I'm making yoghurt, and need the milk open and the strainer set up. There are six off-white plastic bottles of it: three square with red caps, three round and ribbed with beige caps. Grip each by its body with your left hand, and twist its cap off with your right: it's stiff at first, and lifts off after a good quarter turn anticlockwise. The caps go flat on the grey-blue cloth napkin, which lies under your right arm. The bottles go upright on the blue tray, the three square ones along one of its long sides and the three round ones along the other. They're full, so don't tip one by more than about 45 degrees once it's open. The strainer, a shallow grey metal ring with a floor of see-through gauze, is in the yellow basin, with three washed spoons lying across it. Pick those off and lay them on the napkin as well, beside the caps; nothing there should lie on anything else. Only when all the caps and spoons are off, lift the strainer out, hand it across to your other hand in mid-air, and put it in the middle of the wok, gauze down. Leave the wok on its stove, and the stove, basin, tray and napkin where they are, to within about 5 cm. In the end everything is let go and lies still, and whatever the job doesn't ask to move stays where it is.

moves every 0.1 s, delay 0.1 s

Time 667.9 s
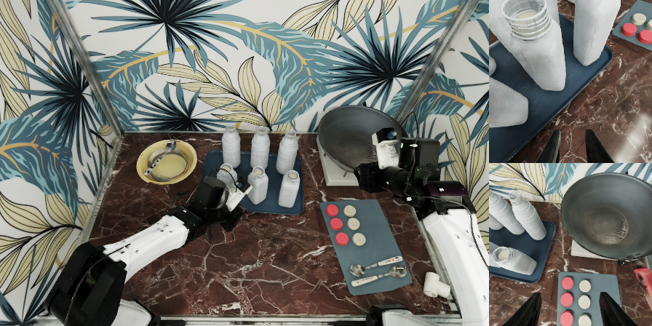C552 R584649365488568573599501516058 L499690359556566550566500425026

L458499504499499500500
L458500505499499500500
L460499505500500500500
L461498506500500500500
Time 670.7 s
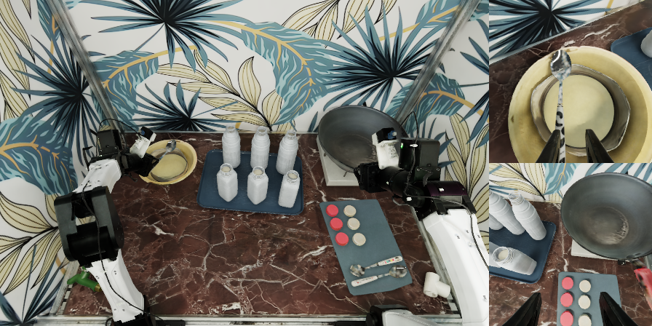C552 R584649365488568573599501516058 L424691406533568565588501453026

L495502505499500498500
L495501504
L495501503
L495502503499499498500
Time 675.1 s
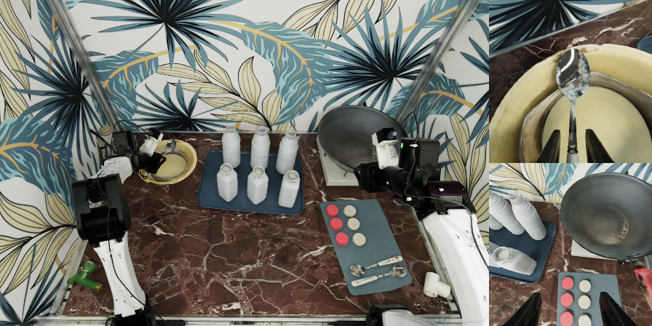C552 R584649365488568573599501516058 L425705418533568565590499456026

hold
hold
hold
L501500499500500499473
L502500498500500499473
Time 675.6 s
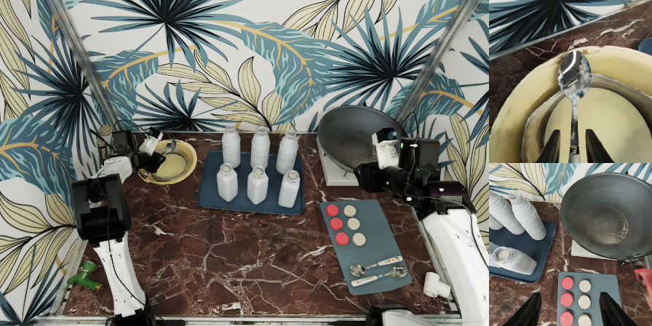C552 R584649365488568573599501516058 L424704418532568566590500456018

L502499499500500500490
L501498498500500500492
L501489498501500500492
L502480498502501500492
L503466496503501500492
L504452494504502500492
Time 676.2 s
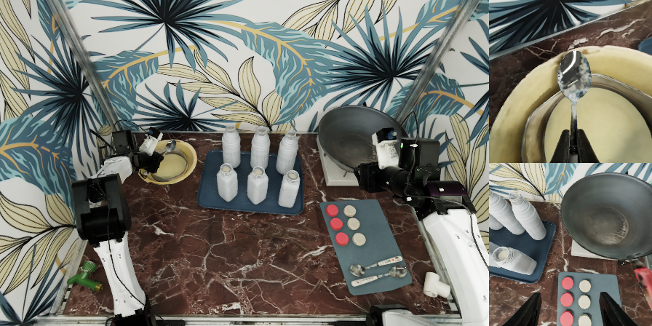C552 R584649365488568573599501516058 L424704418532568565590500456009

L508446483505503500492
L512443474506505500492
L518453463505506500492
L522470454502508499492
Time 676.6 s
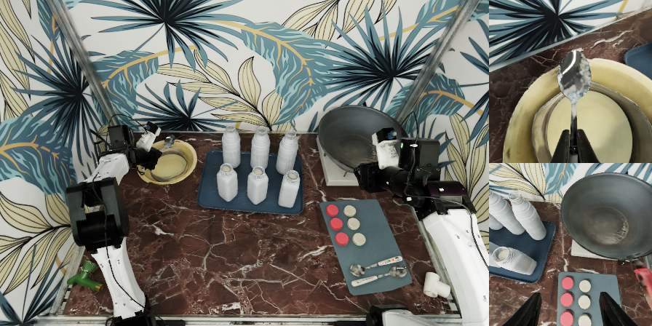C552 R584649365488568573599501516058 L425693415532567567590502456009

L523485450500508499492
L524491450499509499492
L524491451500509499492
L525487453501510499492
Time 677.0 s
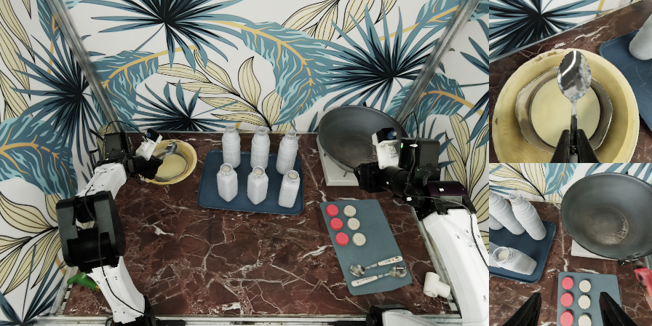C552 R584649365488568573599501516058 L430690401535568565588501452009

L525487452502510499492
L525488452502510499492
L525491450501509498492
L525493451501509498492
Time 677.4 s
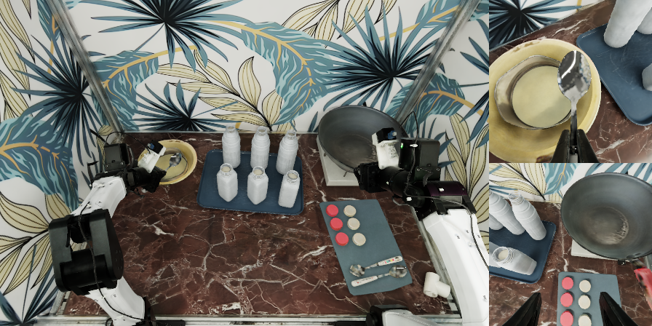C552 R584649365488568573599501516058 L436689388539568563584501447009

L527494451501510498492
L528495451501510498492
L531496452501510498492
L534497453500510498492
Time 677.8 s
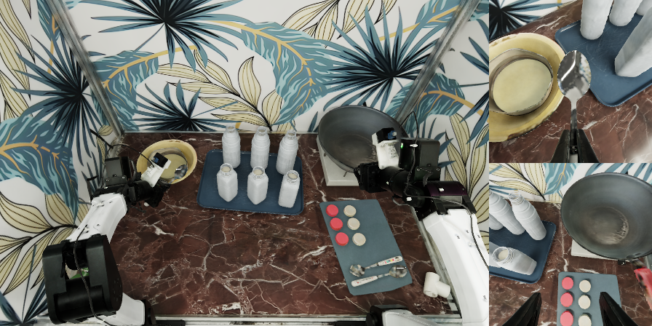C552 R584649365488568573599501516058 L442688375542567561581502441009

L534498455500510498492
L536499457500510498492
L537501458499509498492
L537502460499508498492
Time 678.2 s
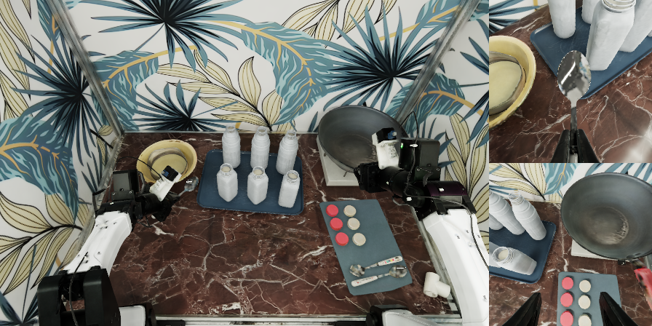C552 R584649365488568573599501516058 L452687364548567557575503434009

L537504463498507498492
L535506466498505499492
L535506469498504499492
L535506473498503499492
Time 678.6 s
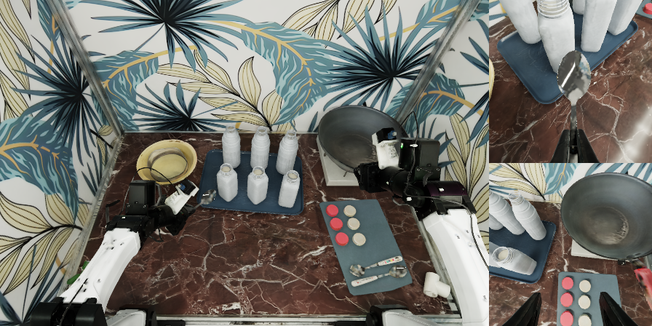C552 R584649365488568573599501516058 L466687353554566551568502426009

L535504478500502499492
L534503481500501499492
L535503484501500499492
L535502487501500499492
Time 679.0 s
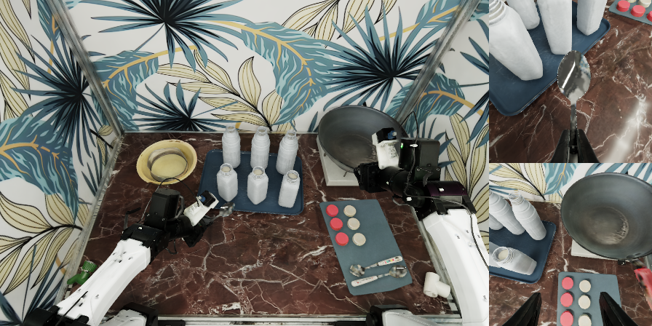C552 R584649365488568573599501516058 L479689345558567545561500421009

L535502489502499499492
L535503492502499499492
L536505493501499499492
L535505495501499499492
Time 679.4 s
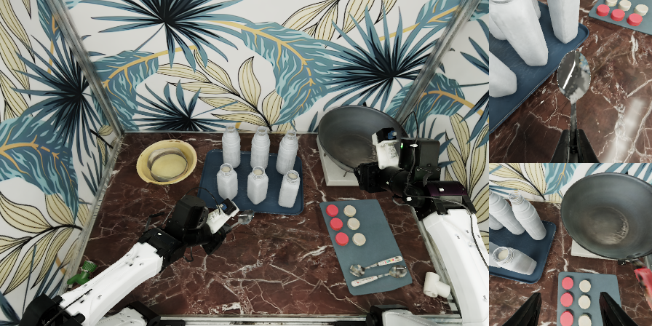C552 R584649365488568573599501516058 L493690340561567542556500417009

L537501498502499498492
L540496501503499497492
L542491503504500496492
L544489505505500495492
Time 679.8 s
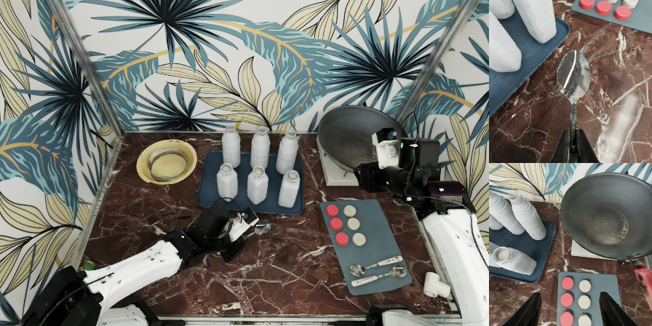C552 R584649365488568573599501516058 L506695336561570537553499415009

L544489505504500495492
L543491504504500496492
L544491504504501496492
L544492504504501496492
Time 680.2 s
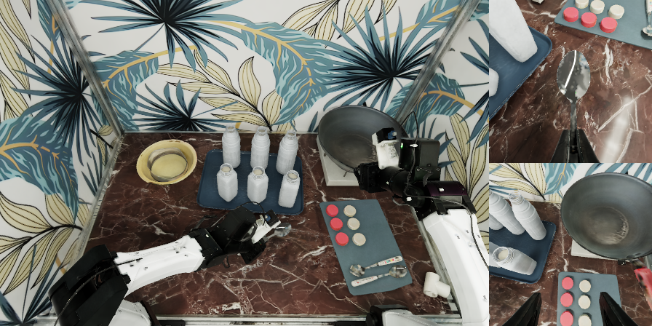C552 R584649365488568573599501516058 L520695335563570535549499413009

L544492504503501496492
L544493504503501496492
L545493504502501496492
L544494503502502496492
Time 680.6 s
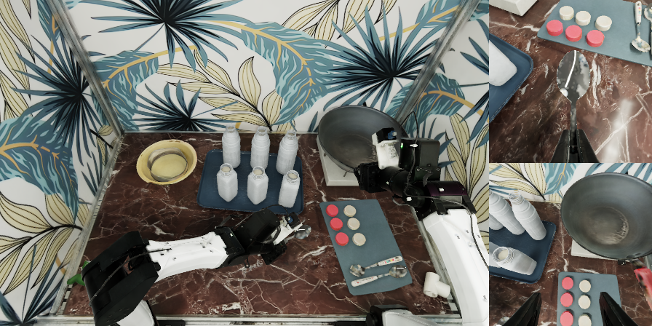C552 R584649365488568573599501516058 L535697335565569532545500411009

L544495503502502496492
L543495502502502497492
L544496501502502497492
L544496501502502497492
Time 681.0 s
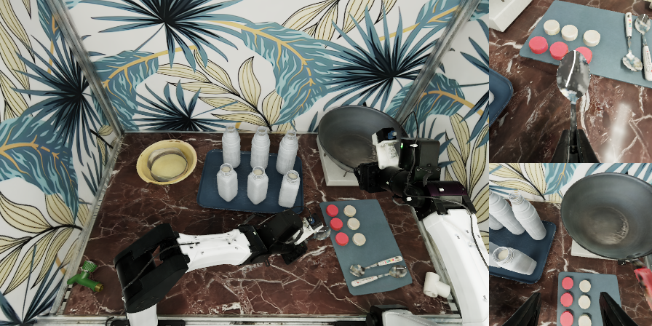C552 R584649365488568573599501516058 L549698335567568530541500409009

L542500500501503499492
L541502500501503500492
L540505499500503501492
L538507498500503502492
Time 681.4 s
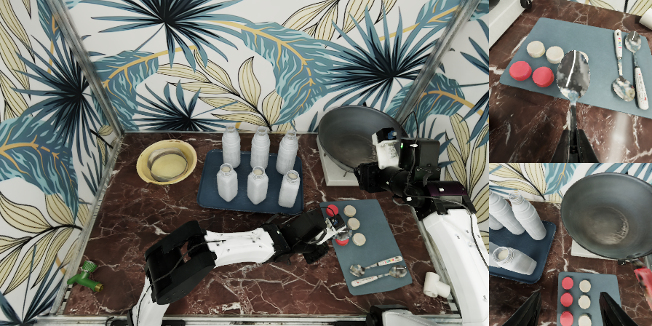C552 R584649365488568573599501516058 L565698335570566527537500407009

L538510497499503502492
L537511497499503503492
L537512496499503503492
L536513496499504503492
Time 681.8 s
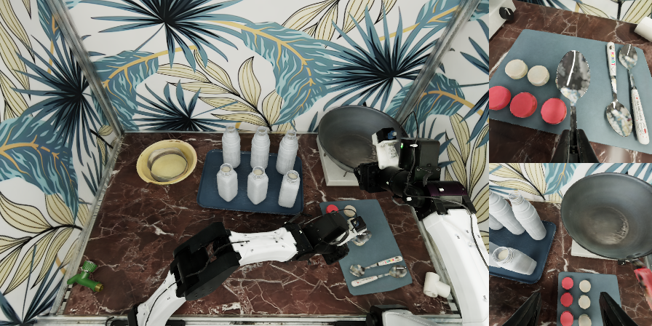C552 R584649365488568573599501516058 L579701335571566525533500405009

L536514495499504503492
L535516496499504504492
L521513496499503504492
L518514496499503504492
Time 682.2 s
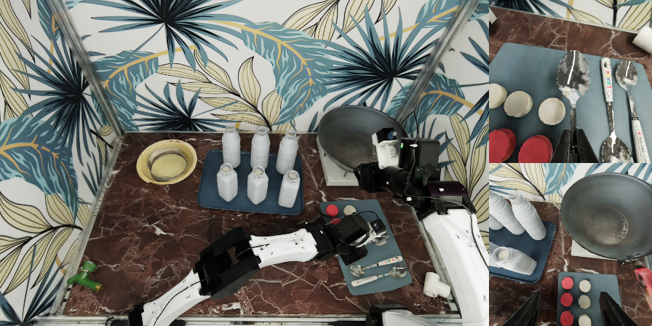C552 R584649365488568573599501516058 L593704335572566522530500404009

L515514496499503504492
L520511497500503502492
L513511495499503503492
L506515494499503503492
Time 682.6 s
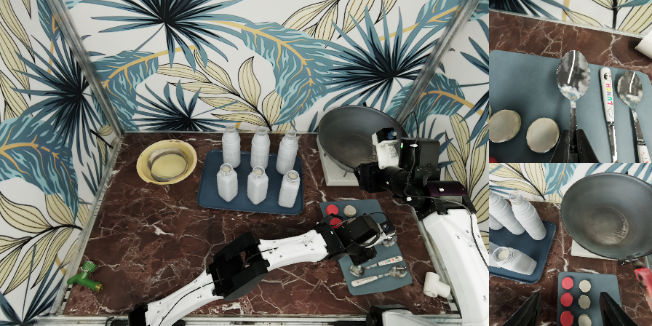C552 R584649365488568573599501516058 L600707336572566521528500404009

L503515495499502503492
L503514497
L504512497
L504510497
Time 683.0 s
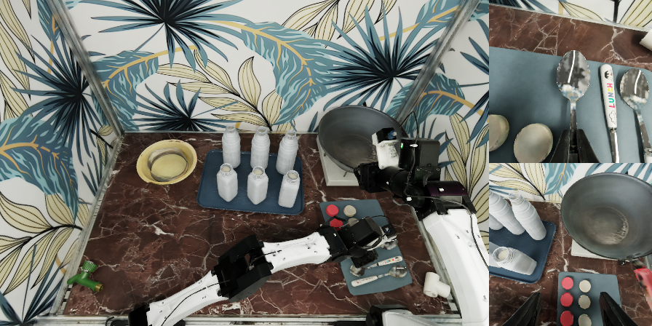C552 R584649365488568573599501516058 L602711335570568520528500404009

L504509497
L505508497
L504508497
L502507496
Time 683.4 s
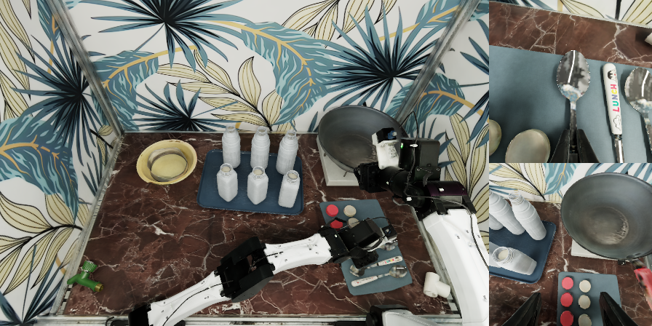C552 R584649365488568573599501516058 L603714335571568520528500404009

L500505496
L500502496
L500501497
L500501497
L500501496
L500501497
L500501497
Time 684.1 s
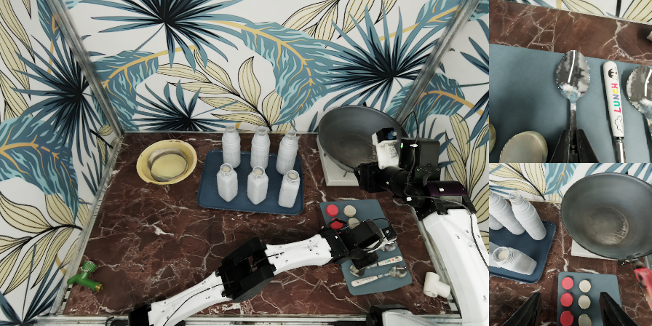C552 R584649365488568573599501516058 L603715335570568520527500404009

L500501498
hold
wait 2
L500499500500501500515
L500499501500501500515
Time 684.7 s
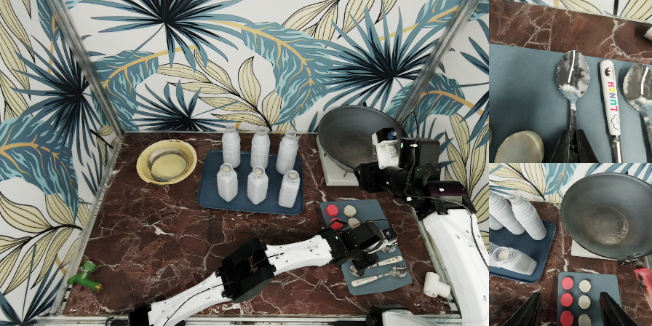C552 R584649365488568573599501516058 L603715334570569519526500404009

L496487500500501499512
L492476499501500498500
L481466500501498498500
L473451503501497496500
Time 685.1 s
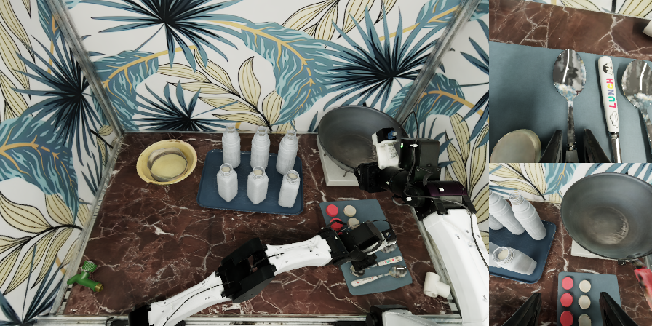C552 R584649365488568573599501516058 L602716333569570518525500403022

L466446507501494496500
L465445512502492494500
L462452517502490494500
L459461521502489495500
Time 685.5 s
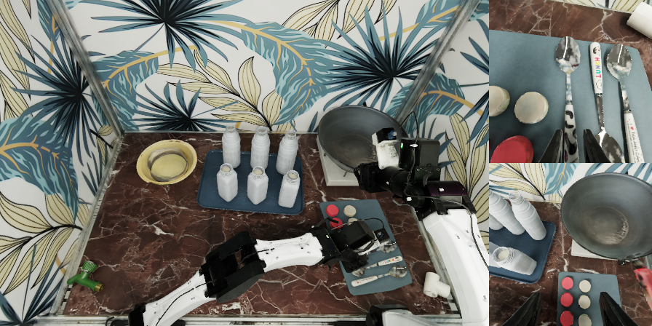C552 R584649365488568573599501516058 L590707330568571518526499404022

L456469523501487496500
L455471522501487496500
L455470521501487496500
L456469520501487496500
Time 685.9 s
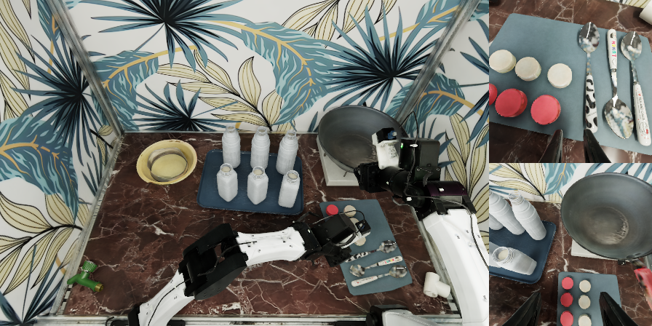C552 R584649365488568573599501516058 L578704334565573522533499406022

L455470521501486496500
L453473520501486497500
L451477519501486498500
L451479519501486499500
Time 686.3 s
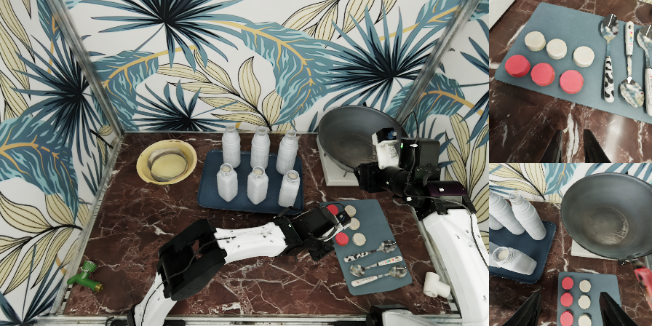C552 R584649365488568573599501516058 L564700338562574527542498409022

L451480519501486499500
L450481518500486499500
L448484517500486500500
L446486516500486501500
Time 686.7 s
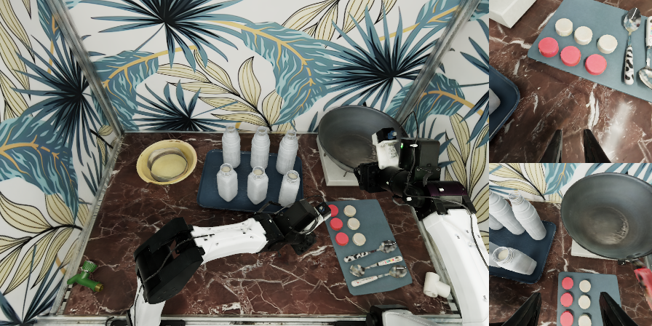C552 R584649365488568573599501516058 L551697342558574533551498414022

L445488515499487502500
L444490514499487502500
L444491514498487502500
L444493512498487503500
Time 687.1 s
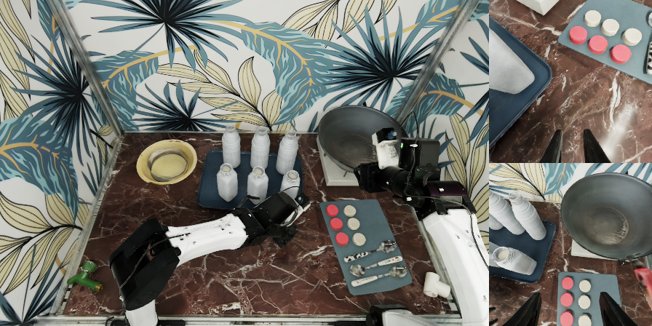C552 R584649365488568573599501516058 L536694346554575538559498419022

L445493511498487503500
L445495510498487503500
L445495511498487503500
L445495511497487502500
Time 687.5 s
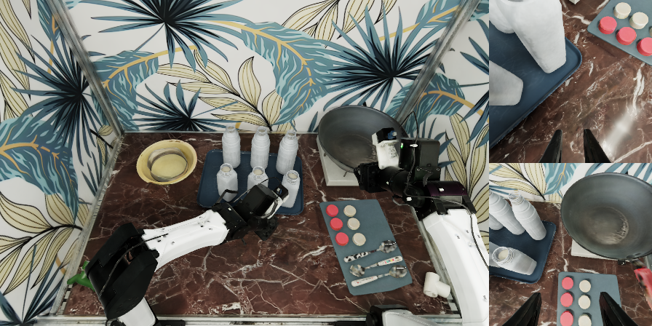C552 R584649365488568573599501516058 L522692351548577542568498426022

L446495511497488502500
L446496510497488502500
L447497509497489502500
L449498508497490503500
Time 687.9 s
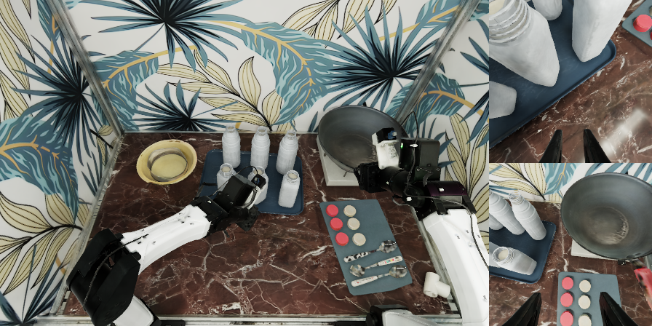C552 R584649365488568573599501516058 L507690357541578547577498436022

L449499508497490503500
L450499508497491503500
L450499508496491502500
L451499508496491502500
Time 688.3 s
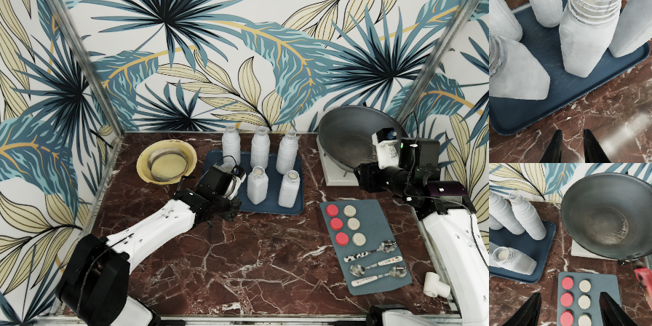C552 R584649365488568573599501516058 L492689363534580549584498445022

L453498508496491502500
L455496509497491501500
L456493512498491501500
L457491515499490501500
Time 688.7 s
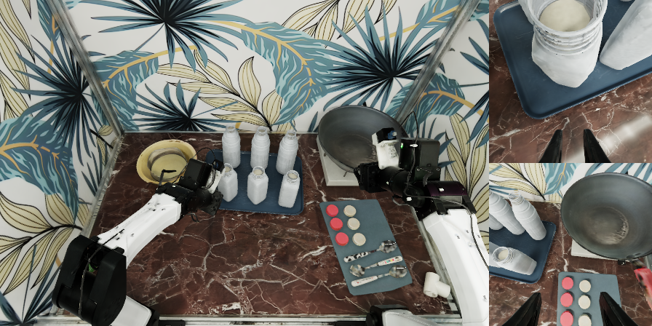C552 R584649365488568573599501516058 L478691368526583549589498455022

L458492517499490501500
L459496517497490501500
L458501517496490501500
L458502516495490501500
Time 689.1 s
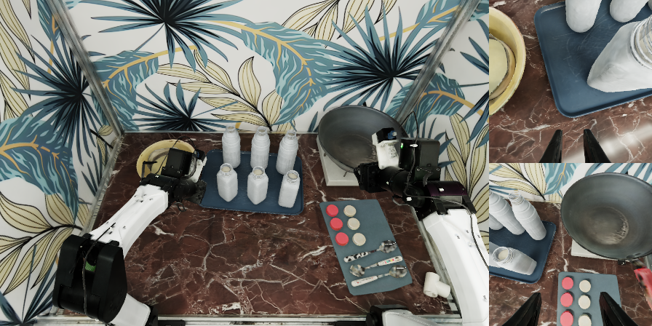C552 R584649365488568573599501516058 L464688375520583551594498466022

L459501516496490501500
L459500517496490501500
L459500517496490501500
L459501517496489501500
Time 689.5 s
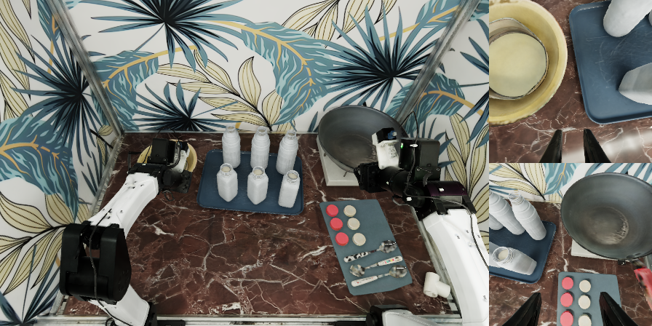C552 R584649365488568573599501516058 L452689382514585551597498477022

L459502517495489501500
L460502517495489500500
L459503517495489500500
L459503516495488501500
